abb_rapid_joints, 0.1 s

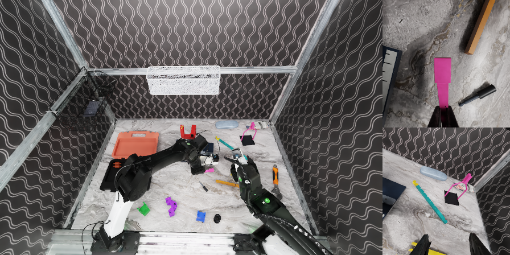R joints 32 46 31 -10 37 -13, 291 -247 227, 93 -13 -33, 3 -90 44, 46. L joints -45 128 103 -50 16 32, 315 -72 61, -3 -37 -93, -98 -17 10, 8. Camera -82 -44 870, 66 4 -75, 3 -100 -3
T_ROB_R: MoveAbsJ [31.7,45.6,31.3,-9.7,37.0,-13.1], vmax, fine, tool0;
T_ROB_R: g_MoveTo 45.5;
T_ROB_L: MoveAbsJ [-45.1,127.6,103.2,-50.5,16.4,32.1], vmax, fine, tool0;
T_ROB_L: g_MoveTo 7.6;

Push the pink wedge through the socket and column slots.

T_ROB_R: MoveAbsJ [33.3,44.7,28.8,-4.7,34.0,-21.3], vmax, fine, tool0;
T_ROB_R: g_MoveTo 46.0;
T_ROB_L: MoveAbsJ [-41.1,117.8,96.6,-50.0,26.8,41.0], vmax, fine, tool0;
T_ROB_L: g_MoveTo 0.0;
